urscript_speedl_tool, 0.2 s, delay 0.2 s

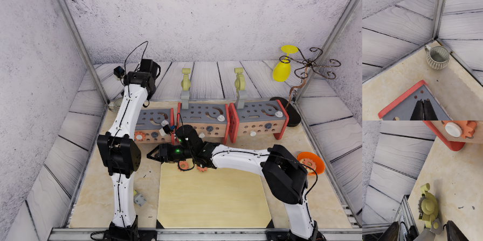R -124 689 399, -92 39 8, 39 84 38, 54. L -245 569 628, -63 62 47, 59 0 81, 0. Camera 848, -2 76 65, 100 2 0

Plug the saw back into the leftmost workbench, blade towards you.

speedl(in_tool([-0.170, 0.082, 0.057, -0.39, -0.25, 1.29]), a=5) # right
rq_move(109) # right
speedl(in_tool([0.000, 0.000, 0.000, 0.00, 0.00, 0.00]), a=5) # left
rq_move(255) # left
